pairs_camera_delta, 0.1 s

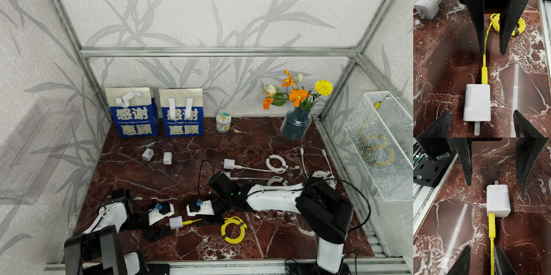R -32 308 819, -72 59 36, -25 -72 65, 28. L -138 313 810, 77 27 58, 25 71 -66, 72. Camera 875, 1 -63 -77

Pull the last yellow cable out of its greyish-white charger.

R: position x=-5 y=-9 z=+0 rotation rx=+2.1 ry=+0.2 rz=+1.1 | L: position x=+3 y=-8 z=-4 rotation rx=+3.5 ry=+1.4 rz=+0.1 grip=+1
